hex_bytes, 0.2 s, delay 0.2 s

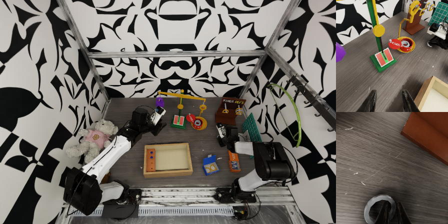R 377 881 478, 7 76 64, 91 -31 27, 9. L -30 664 452, 64 51 57, 67 -1 -74, 32. Camera 903, 0 78 62, 100 0 0

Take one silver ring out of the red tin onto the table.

806802804800800800BEA800800800800800800A58
